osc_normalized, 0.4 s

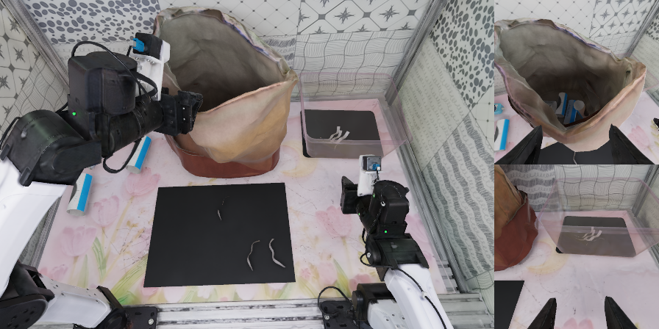R 288 -302 178, 90 1 -43, 1 -100 0, 43. L 319 83 456, 81 -39 -45, -39 -92 10, 65. Camera -88 -40 850, 54 1 -84, -3 -100 -3

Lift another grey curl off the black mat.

[0.001, 0.002, 0.005, 0.000, 0.000, 0.000, 0.00, -0.383, -0.231, -0.476, 0.084, 0.301, -0.041, -0.49]
